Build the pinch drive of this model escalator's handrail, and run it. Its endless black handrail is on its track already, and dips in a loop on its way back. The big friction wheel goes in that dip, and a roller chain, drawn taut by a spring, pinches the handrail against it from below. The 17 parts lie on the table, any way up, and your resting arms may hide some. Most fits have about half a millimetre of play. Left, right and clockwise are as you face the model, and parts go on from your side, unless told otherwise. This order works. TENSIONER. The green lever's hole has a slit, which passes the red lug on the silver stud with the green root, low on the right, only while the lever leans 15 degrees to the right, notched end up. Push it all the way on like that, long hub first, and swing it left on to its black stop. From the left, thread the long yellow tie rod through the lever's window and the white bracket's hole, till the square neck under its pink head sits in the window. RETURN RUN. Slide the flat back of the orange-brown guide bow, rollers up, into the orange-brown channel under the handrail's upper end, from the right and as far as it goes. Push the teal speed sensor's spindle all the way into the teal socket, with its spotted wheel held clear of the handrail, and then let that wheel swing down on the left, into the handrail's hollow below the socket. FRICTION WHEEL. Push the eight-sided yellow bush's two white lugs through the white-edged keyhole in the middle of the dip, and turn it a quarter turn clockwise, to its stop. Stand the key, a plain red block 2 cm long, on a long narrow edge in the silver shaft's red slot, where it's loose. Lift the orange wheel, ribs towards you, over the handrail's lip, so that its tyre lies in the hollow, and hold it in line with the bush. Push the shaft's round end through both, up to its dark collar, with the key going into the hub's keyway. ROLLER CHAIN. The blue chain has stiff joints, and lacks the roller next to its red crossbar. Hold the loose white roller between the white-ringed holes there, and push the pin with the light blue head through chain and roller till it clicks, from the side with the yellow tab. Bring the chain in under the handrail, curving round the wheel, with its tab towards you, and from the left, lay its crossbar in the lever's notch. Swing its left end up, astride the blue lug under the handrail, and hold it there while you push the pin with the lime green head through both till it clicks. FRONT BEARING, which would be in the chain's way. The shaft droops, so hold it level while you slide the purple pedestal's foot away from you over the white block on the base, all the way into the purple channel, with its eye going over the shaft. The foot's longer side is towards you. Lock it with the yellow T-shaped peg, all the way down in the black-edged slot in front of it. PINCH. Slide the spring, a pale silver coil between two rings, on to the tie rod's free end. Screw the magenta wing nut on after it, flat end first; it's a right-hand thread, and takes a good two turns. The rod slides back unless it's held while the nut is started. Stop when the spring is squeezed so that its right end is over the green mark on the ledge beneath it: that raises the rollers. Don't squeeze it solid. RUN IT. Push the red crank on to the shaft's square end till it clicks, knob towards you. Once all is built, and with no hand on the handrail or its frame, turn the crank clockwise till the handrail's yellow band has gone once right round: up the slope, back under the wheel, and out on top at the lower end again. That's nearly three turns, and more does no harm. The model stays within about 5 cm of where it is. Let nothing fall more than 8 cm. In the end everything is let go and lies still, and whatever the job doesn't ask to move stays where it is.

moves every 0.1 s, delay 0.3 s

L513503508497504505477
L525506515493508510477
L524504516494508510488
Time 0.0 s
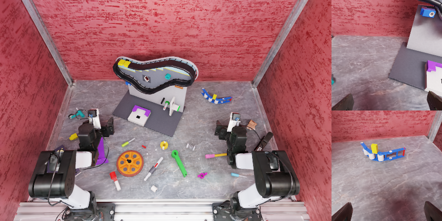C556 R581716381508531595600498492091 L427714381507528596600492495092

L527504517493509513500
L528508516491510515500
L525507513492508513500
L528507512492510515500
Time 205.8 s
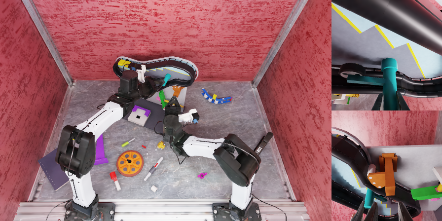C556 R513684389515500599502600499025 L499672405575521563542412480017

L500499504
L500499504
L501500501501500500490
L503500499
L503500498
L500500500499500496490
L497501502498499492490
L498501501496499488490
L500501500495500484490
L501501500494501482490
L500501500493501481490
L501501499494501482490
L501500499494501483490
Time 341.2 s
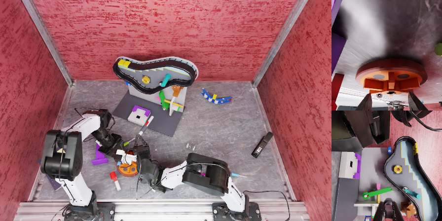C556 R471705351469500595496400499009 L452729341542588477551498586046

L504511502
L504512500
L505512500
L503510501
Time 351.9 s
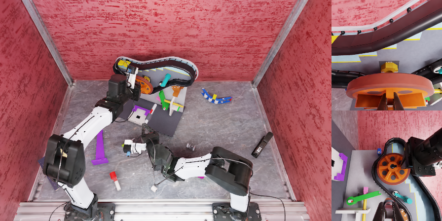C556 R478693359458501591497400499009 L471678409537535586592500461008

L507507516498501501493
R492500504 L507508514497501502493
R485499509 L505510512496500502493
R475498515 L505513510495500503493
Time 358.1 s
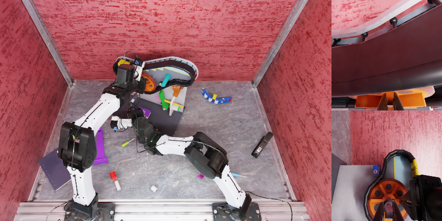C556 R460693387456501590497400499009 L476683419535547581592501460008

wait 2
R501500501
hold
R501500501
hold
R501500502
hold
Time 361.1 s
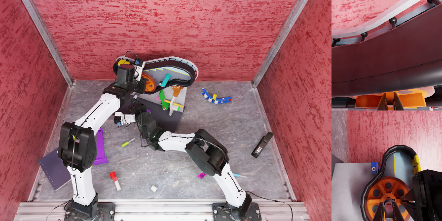C556 R463693392456500590498400499009 L476683419535547581592501460008

R501500506
R501500505
R501500505
R501500504
R501500504
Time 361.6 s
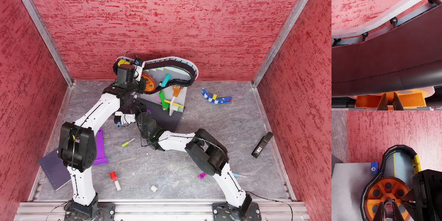C556 R463693393456500590499400499009 L475683419534547581592501460008

R501500504
R501500503
hold
hold
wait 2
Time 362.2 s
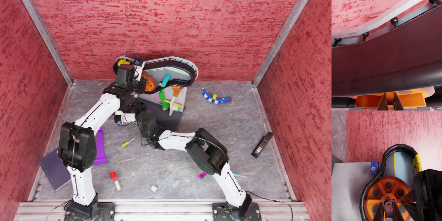C556 R463693394456500590498400499009 L475683419534547581592501461008

R500500501
hold
R500500501
R501500501
R501500501
R501501501
R501501502
R501500502
R501500502
R501500503
R501500503
R501500503
R501500503
R501500502
R501500502
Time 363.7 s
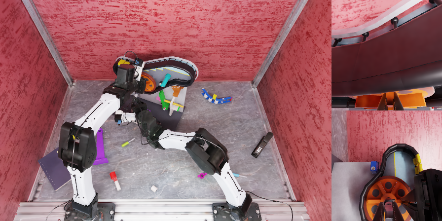C556 R463693395456500590498400500009 L475683419534547581592501461008

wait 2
R501500502
R501500502
R501500502
R502500503
R502500503
R502500503
R502500503
R502500504
R502500504
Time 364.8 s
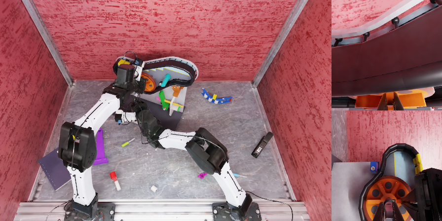C556 R464693395456500590498400500009 L475683419534547581592501461008

R503500504
R503500504
R503500505
R503500505
R503500505
R503500505
R503500505
R503500506
R503500506
R504500507
R500500500
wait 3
R502500501
R503500502
R504500502
R506500503500501500492
R507500503
R507500504
R508500505500502500492
R509500505
R509500506
R510500506
R510500506
R510500506
R510500507
R510500507
R507500505
R505500503500501500492
R503500501
R500500500500500500492
R499500499
R501500501
R502500502
R503500503
R503500503
R503500504
R503500504
R503500504
R504500505
R504500505
R504500505
R504500505
R504500506
R504500506
R504500506
R504500507
R505500507
R505500507
R505500508
R506500508
R506500509
R508500511
R510500513500502500492
R511500513
R513499515
R516499517500504500492
R518499519500504500492
R519499520500505500492
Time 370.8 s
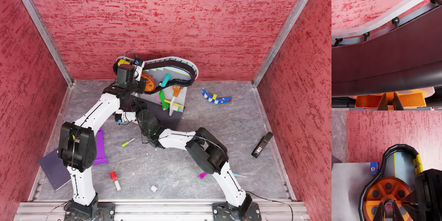C556 R463693396455500589498400500009 L475683419534547581592501461008

R520499521501505500492
R516500514500505500492
R513500508500507500492 L498501501
R514500510500507500492
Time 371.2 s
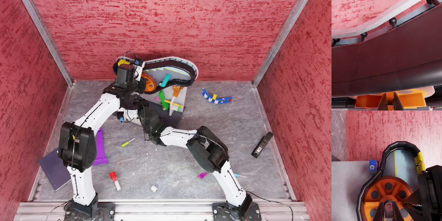C556 R465693399454501589498400500009 L476682419535547581592501460008

R515499512500507500492
R515500512500506500492
R515500510500507500492
R515500511500507500492
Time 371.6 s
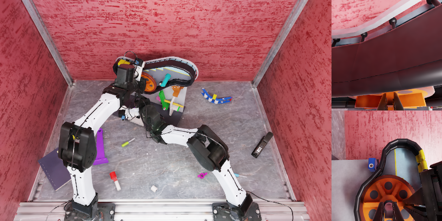C556 R466693401454501589498400500009 L476682419535547581592500460008

R515499512500507500492
R516499513500507500492
R516500513500507500492
R516499513500506500492
R516499513500507500492
R516499513500507500492
R516499513500506500492
R516499513501506501492
R516500513501506501492
R516500513501506500492
R516500513500506500492
R516499513500506500492
R516500513500506500492
R516500513500506500525 L499500500500500500514
R517499513500507500525 L500501500500500500512
R516500512500506500519 L499501500500500500510
R509502504500505500500 L499505498
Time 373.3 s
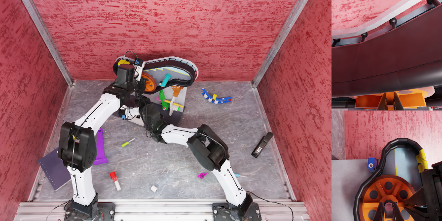C556 R466692402454501589498400500012 L476682419535547581592501460008

R497504493 L499505497
R490504489 L499505497
R491504491 L499505497
R496504495 L499505498
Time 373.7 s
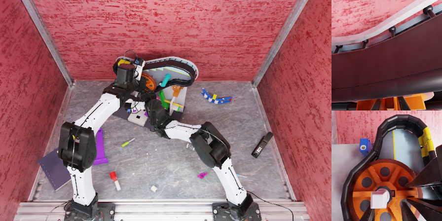C556 R474691409461499592499400499033 L476681419535545582592502460019

R502504500 L499505497
R504504501 L499505498
R503504501 L499505498
R502504501 L499505498
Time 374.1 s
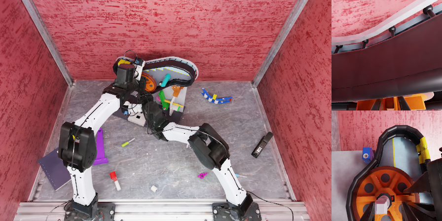C556 R471691406459499591499400499033 L476681419535545582592502460019

R501502501 L499505498
L499505498
L499505498
L499505498
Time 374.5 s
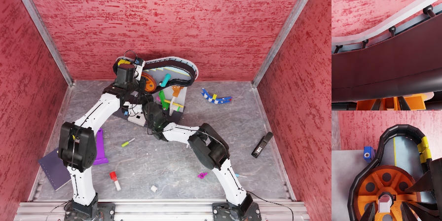C556 R471692406460500592499400499033 L476681419535545582592502460019

L499503498
hold
hold
L500494502
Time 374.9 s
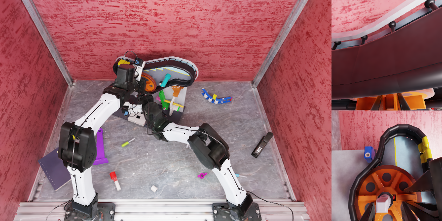C556 R471692406460500592498400499033 L476682419535547581592501460019

L500494502
L501494502
L501494502
L500494502
L501494502
L500494502
L500495502
L500496501
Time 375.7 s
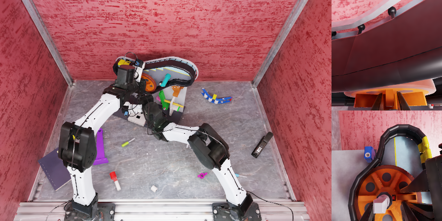C556 R471692406460500592498400499033 L476684418535549580591501460019

L500497501
L500497501
L500497501
L500497500
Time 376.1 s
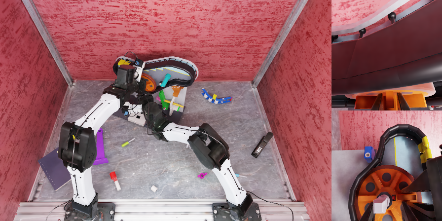C556 R471692406460500592498400499033 L476683418535548581591501460019

R503500485 L495494495
R506501470 L491490490500499499500
R508497472 L491490489
R507475466503500504524 L492492487
R509456463505501508524 L493498487
R515453459505502509513 L493505486497500501500
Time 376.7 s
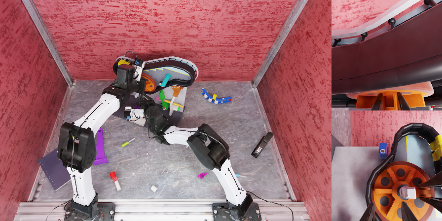C556 R473699404460504592495400502033 L476682418535547581592501460019

R517457458505502509500 L493507487497500501500
R519465458504502509500 L493505488497500501500
R521473459502503508500 L493503489497500501500
R515474472502503508500 L494504491497500501500
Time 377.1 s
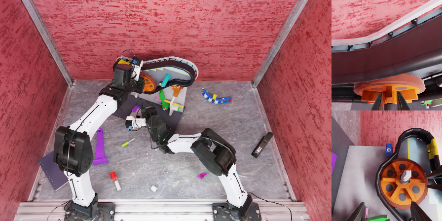C556 R476700390459507591492400504057 L474677415535544582592501460019

R519475476501504509500 L493506491497500501500
R526477476500504511500 L493508491496500502500
R534481471498505511500 L493509490496499502500
R538481480496507514500 L494508491496500501500
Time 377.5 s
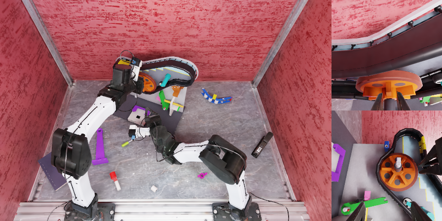C556 R481698378459507591494400504057 L474676413536544583592501460019

R541481492494509517500 L494508492497500501500
R541486500493510517500 L495509494497500501500
R544494507490511518500 L495510494497500501500
R546499513488512518500 L495508495497500501500
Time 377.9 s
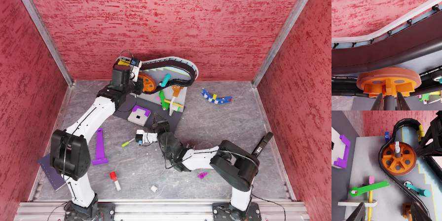C556 R491697371462508592500400509057 L474675412535544582592501460019

R535499510490509515500 L495508495497500501500
R534499511489509516500 L496505496
R534500511488510518500 L497504497
R526499508490507515500 L499503498
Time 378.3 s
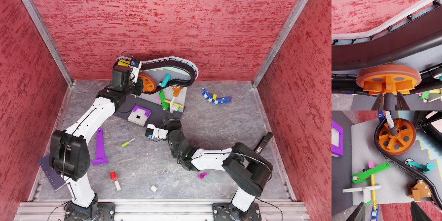C556 R502696373469511595515402516057 L473676411535545582592501460019

R530499509490509516500 L500503499
R532500510489510518500
R538499512488512520500
R542497514488514522500
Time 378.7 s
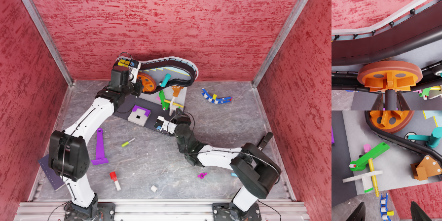C556 R514697378480518596531408524057 L472677411535546581592501460019

R539494513489514523500
R536492512490514523500
R535491510491514524500
R535491508491515524500
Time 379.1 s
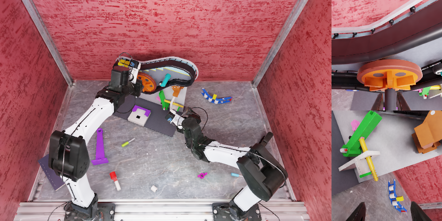C556 R526700383490528596549418529057 L472678410535547581592501460019

R534492507492516523500
R533491506492516523500
R533491505493517523500
R533491504493517523500
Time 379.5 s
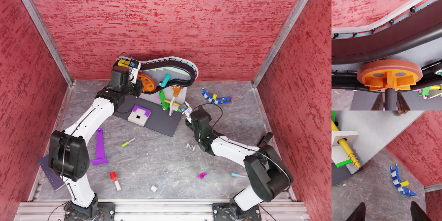C556 R539702388499537593568432527057 L472678410535547581592501460019

R531490503494518523500
R529489503495518522500
R528490504495519522500
R527491506495519521500
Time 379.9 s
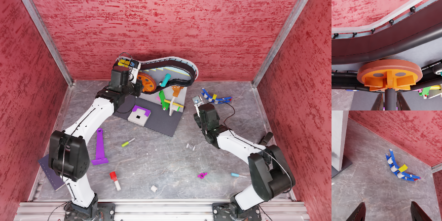C556 R551703391509546588584449518057 L472678410535547581592501460019

R526494509495520521500
R524500512494520520500
R519507520493520519500
R515509528494521519500
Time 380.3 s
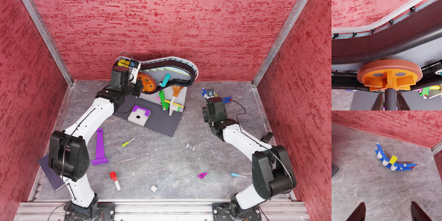C556 R560701394515552584594465504057 L472678410535547581592501460019

R508505521496515514500
R504507522497513511500
R501509524497512510500
R500511535498513509500
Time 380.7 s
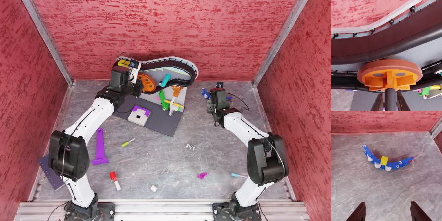C556 R568703404523560577597484484057 L472678410535547581592501460019

R501508523498510507500
R504509517498509505500
R506506514498508504500
R506505520500508504500
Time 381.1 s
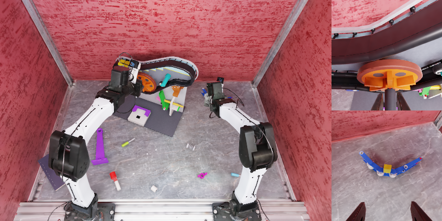C556 R568708412525564573596491475057 L472678410535547581592501460019

R506506517499507504500
R505504510499506502500
R505501507499504501500
R506499506500503501500
